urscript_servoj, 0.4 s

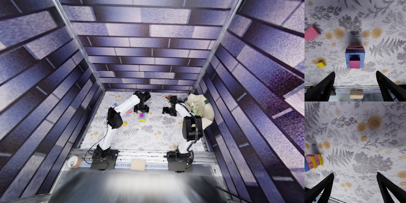R joints 8 100 73 -51 -14 12, 358 -222 100, 19 26 -95, -5 -96 -27, 93. L joints -39 133 132 -89 1 -37, 348 30 128, -1 1 -100, -2 -100 -1, 93. Camera -126 -69 894, 63 0 -78, 2 -100 2
servoj([0.1365, 1.7423, 1.2762, -0.8828, -0.2377, 0.2178]) # right
rq_move(2) # right
servoj([-0.6737, 2.3259, 2.2965, -1.5600, 0.0170, -0.6524]) # left
rq_move(1) # left

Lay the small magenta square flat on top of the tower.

rq_move(0) # right
servoj([-0.6450, 2.1299, 2.1045, -1.5599, 0.0156, -0.6270]) # left
rq_move(0) # left
